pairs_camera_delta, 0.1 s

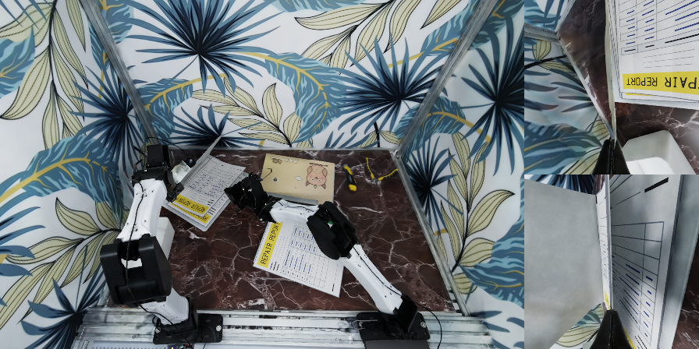R -141 65 1015, -73 -20 65, 33 73 59, 1. L -322 40 869, -25 12 96, 69 72 9, 2. Camera 896, -1 -62 -79

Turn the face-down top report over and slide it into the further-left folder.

R: position x=-4 y=+14 z=+10 rotation rx=-1.5 ry=+1.6 rz=-1.9 grip=-1 | L: position x=+0 y=+0 z=+0 rotation rx=+0.1 ry=+0.0 rz=+0.0 grip=-2
